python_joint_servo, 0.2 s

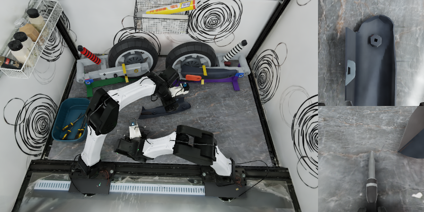R joints 81 123 71 -9 48 54, 197 121 26, 78 20 -59, 24 -97 -2, 10. L joints -43 123 102 -48 11 25, 342 -64 93, 13 -37 -92, -95 -32 0, 87. Camera -130 -11 886, 49 2 -87, 3 -100 0
right.servo_j([1.410, 2.153, 1.240, -0.155, 0.830, 0.947])
right.gripper.move(0.010)
left.servo_j([-0.756, 2.143, 1.776, -0.834, 0.186, 0.440])
left.gripper.move(0.087)

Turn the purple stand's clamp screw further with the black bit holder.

right.servo_j([1.408, 2.176, 1.221, -0.133, 0.866, 0.945])
right.gripper.move(0.036)
left.gripper.move(0.088)
